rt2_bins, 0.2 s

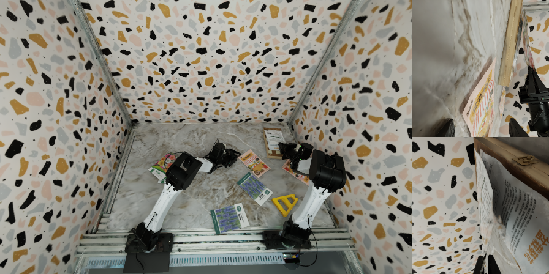R 497 -411 81, 92 21 -32, -34 6 -94, 5. L 441 -144 30, 37 -85 -38, 15 -35 93, 48. Camera -132 77 902, 64 -3 -76, -3 -100 2

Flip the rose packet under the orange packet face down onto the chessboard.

0 126 127 127 129 140 128 255 133 118 124 128 127 129 124
